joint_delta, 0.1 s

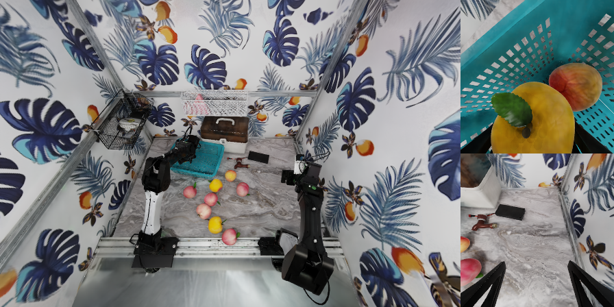R joints -21 57 48 -33 -13 -11, 299 -379 206, 75 -5 -66, -7 -100 0, 93. L joints -16 133 107 -48 -33 -47, 511 256 58, 36 46 -81, 62 -77 -16, 70. Camera -126 -63 895, 63 1 -78, 0 -100 0

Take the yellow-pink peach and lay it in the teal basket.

R500500500500500500501 L507531489515498508465
